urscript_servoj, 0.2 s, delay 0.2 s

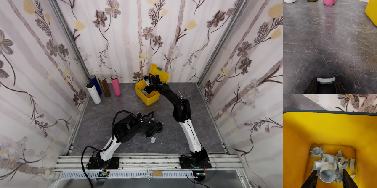R joints 23 150 138 -33 -14 -12, 596 4 91, 53 50 -69, 67 -75 -3, 41. L joints -59 127 73 -46 -61 -101, 306 81 12, 73 50 -46, 57 -82 1, 28. Camera -131 62 897, 63 -1 -77, -1 -100 1
servoj([0.4072, 2.6136, 2.4070, -0.5729, -0.2410, -0.2027]) # right
rq_move(152) # right
servoj([-1.0285, 2.2138, 1.2740, -0.7998, -1.0724, -1.7702]) # left
rq_move(184) # left

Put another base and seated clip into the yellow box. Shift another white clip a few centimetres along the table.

servoj([0.4072, 2.6137, 2.4069, -0.5728, -0.2425, -0.1987]) # right
rq_move(117) # right
servoj([-1.0280, 2.2156, 1.2745, -0.7990, -1.0679, -1.7698]) # left
rq_move(150) # left
